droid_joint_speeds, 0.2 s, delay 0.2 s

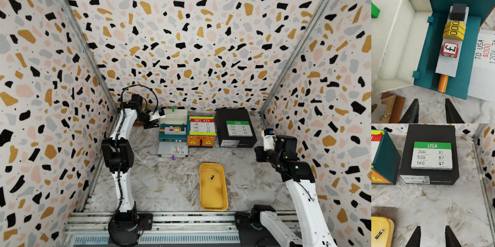R joints -4 53 60 -52 -3 -3, 269 -314 252, 71 0 -70, 0 -100 1, 30. L joints 0 126 121 -67 33 75, 490 213 173, 26 -55 -80, -96 -22 -16, 33. Camera -100 59 905, 63 -2 -78, -1 -100 2

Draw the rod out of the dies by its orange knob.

[0.00, 0.00, 0.00, 0.00, 0.00, 0.00, 0.68, 0.09, 0.28, 0.34, -0.25, 0.23, 0.34, 0.64]
